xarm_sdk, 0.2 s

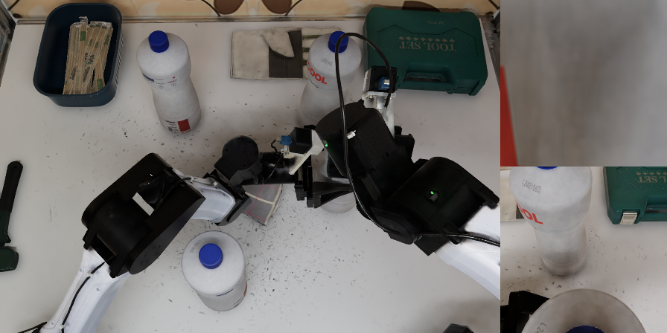R 312 -157 263, 77 -9 -63, -10 -100 2, 30. L 313 -160 143, -2 -99 14, -100 3 2, 77. Camera -1 -2 854, 40 1 -92, 0 -100 -1
right.set_servo_cartesian([312.3, -156.6, 263.3, 178.5, -50.9, -4.5])
right.set_gripper_position(281)
left.set_servo_cartesian([313.5, -159.6, 143.1, 6.5, -81.7, 82.0])
left.set_gripper_position(724)

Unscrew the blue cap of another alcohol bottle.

right.set_servo_cartesian([312.4, -155.7, 262.5, 179.1, -50.9, 1.9])
right.set_gripper_position(127)
left.set_servo_cartesian([313.7, -159.3, 153.2, 6.6, -81.8, 81.5])
left.set_gripper_position(557)
